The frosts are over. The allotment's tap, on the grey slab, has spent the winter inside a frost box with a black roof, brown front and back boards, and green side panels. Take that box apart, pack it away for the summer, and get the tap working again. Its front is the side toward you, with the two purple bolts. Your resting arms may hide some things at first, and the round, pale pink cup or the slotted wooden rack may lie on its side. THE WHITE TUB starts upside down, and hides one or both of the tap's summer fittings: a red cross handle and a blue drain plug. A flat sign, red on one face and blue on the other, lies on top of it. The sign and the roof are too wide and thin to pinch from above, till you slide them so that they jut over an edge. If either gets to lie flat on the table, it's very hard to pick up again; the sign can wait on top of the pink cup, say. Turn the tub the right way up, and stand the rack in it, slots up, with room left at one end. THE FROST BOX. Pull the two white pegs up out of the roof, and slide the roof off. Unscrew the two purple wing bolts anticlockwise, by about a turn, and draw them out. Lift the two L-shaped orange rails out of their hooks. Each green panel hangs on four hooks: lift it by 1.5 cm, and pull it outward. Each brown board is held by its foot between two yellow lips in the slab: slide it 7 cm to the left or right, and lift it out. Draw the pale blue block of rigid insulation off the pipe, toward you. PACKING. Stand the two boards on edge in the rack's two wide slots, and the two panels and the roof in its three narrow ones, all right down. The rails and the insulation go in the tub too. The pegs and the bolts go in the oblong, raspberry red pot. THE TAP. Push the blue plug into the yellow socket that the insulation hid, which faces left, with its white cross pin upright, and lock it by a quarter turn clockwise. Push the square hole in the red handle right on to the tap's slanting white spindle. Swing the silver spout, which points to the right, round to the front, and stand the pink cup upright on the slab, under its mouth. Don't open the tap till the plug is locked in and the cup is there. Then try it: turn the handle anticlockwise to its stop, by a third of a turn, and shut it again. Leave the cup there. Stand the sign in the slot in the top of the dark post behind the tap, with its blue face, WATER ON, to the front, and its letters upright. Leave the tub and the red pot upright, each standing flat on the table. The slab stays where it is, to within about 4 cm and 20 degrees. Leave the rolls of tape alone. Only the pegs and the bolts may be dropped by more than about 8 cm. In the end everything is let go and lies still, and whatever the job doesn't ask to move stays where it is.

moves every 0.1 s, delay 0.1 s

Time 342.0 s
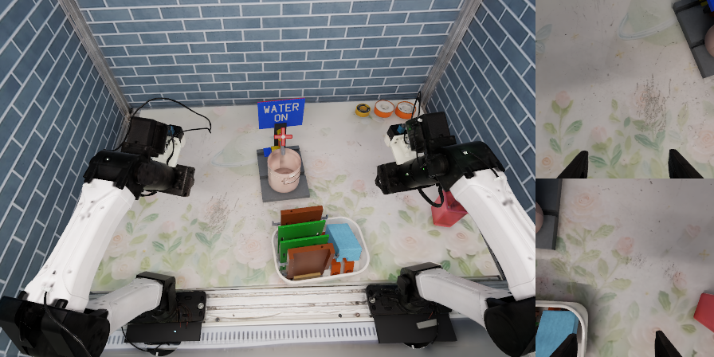C556 R575658355491589545598500520059 L444655354507585552598503481065

L497511487493496498500
L499510489494498499500
L499509490495498499500
L499509490495498499500
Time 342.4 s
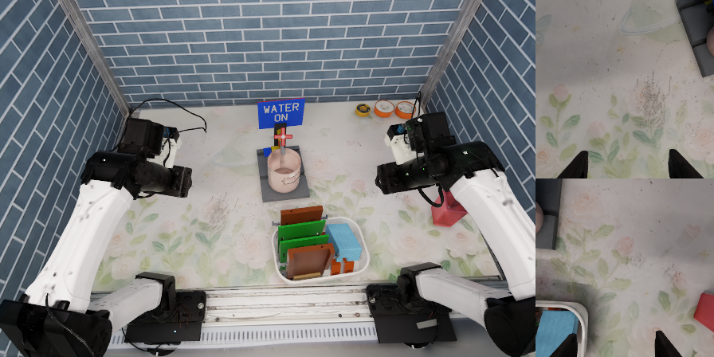C556 R575658355491589545598500520059 L443655353507586550598502483065

L499509490495498499500
L499508492496498499500
L499505494
L499502497
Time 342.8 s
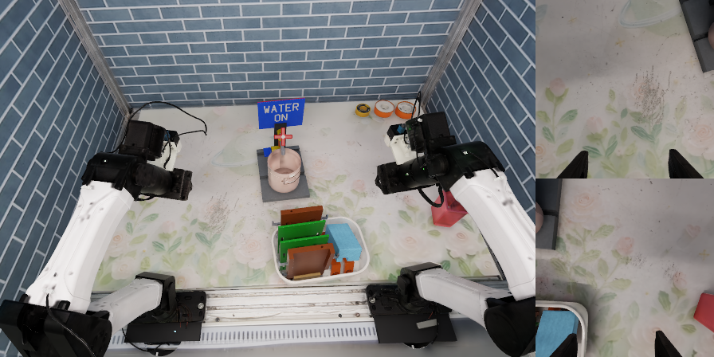C556 R575658355491589545598500520059 L443657351507588547599500484065

hold
hold
hold
hold
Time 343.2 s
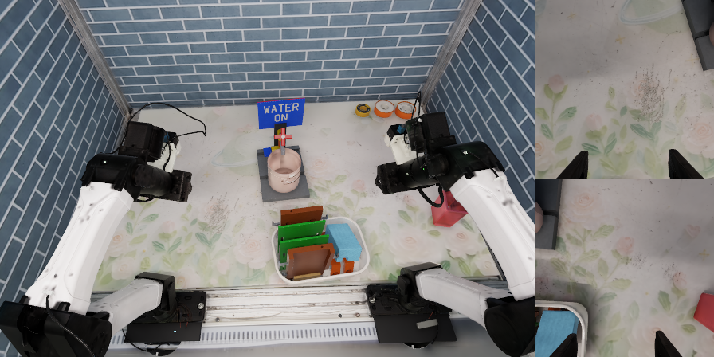C556 R575658355491589545598500520059 L443657351507588547599500485065

hold
hold
hold
hold
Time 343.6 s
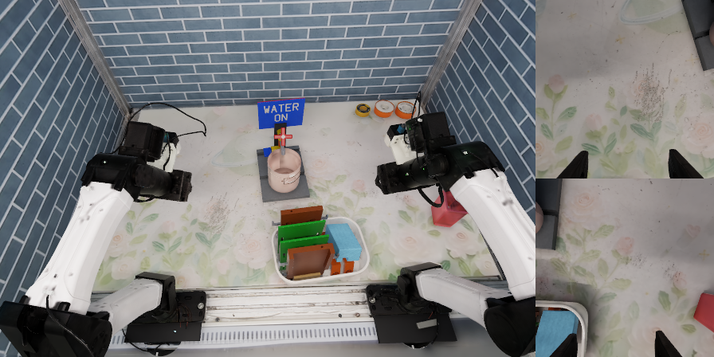C556 R575658355491589545598500520059 L443657351507588547599500485065

hold
hold
hold
hold
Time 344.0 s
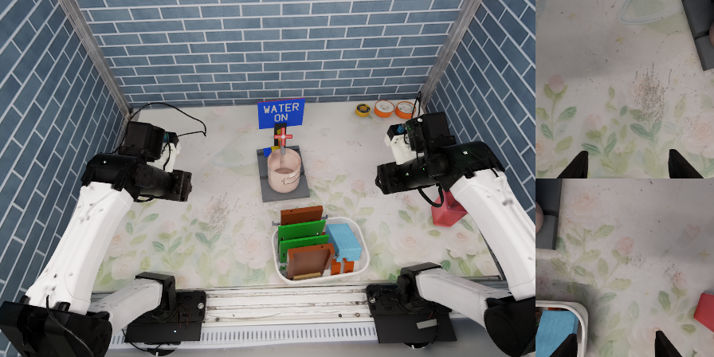C556 R575658355491589545598500520059 L443657351507588547599500485065

hold
hold
